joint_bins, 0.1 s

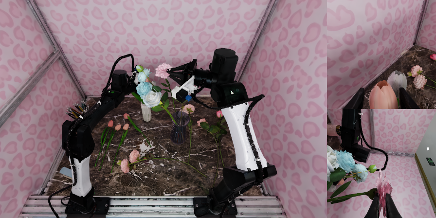R joints 13 91 120 -36 -55 -101, 341 -87 537, 36 93 -7, -4 9 100, 11. L joints -18 119 110 -8 21 12, 568 43 304, 72 -64 -28, -68 -73 -9, 50. Camera -125 -67 885, 65 1 -76, 0 -100 -1

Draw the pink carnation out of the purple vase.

128 128 128 128 128 128 0 128 128 128 128 128 128 23
